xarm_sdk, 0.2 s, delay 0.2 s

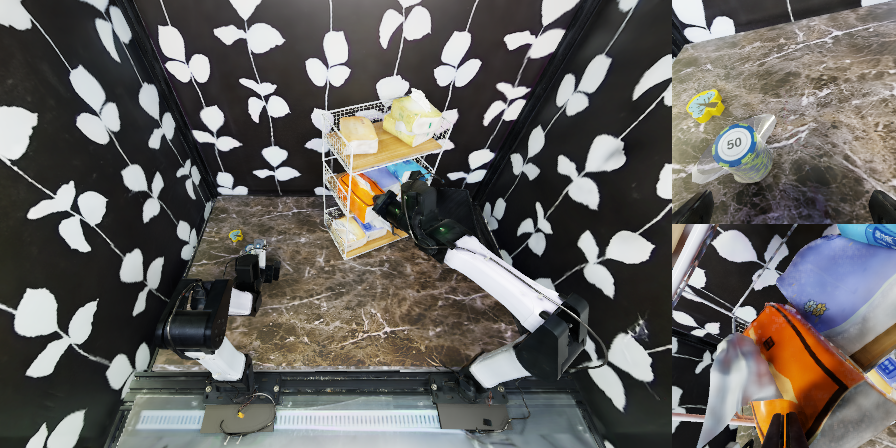R 411 -57 331, 85 40 -35, 2 -69 -73, 4. L 379 314 60, 87 8 -48, -1 -98 -18, 95. Camera -128 66 870, 64 -1 -77, 0 -100 1
right.set_servo_cartesian([410.6, -57.4, 330.7, -116.0, -36.1, -48.9])
right.set_gripper_position(33)
left.set_servo_cartesian([379.0, 313.8, 60.0, -158.9, -59.2, -18.9])
left.set_gripper_position(850)

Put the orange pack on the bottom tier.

right.set_servo_cartesian([409.9, -52.2, 364.1, -184.4, -74.7, 29.6])
right.set_gripper_position(572)
left.set_servo_cartesian([379.1, 313.8, 60.2, -158.9, -59.3, -18.8])
